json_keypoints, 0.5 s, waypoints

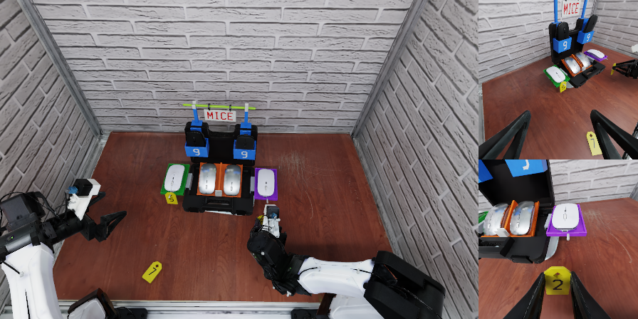R 263 -130 103, 92 7 -40, 3 -99 -12, 35. L 241 292 243, 72 -56 -41, -62 -78 -1, 91. Camera -119 -43 881, 63 -1 -77, 0 -100 2
{"right": {"points": [153.0, -138.8, 150.5, 262.1, -102.7, 106.3, 263.6, -157.7, 99.9]}, "left": {"points": [154.7, 359.3, 292.4, 206.4, 248.7, 241.9, 275.2, 335.6, 243.5]}}

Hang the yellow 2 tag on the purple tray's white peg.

{"right": {"points": [181.9, -138.9, 156.9, 294.4, -116.1, 113.7, 292.7, -166.9, 112.4]}, "left": {"points": [153.9, 360.2, 292.9, 204.5, 248.1, 243.8, 274.4, 335.2, 244.0]}}
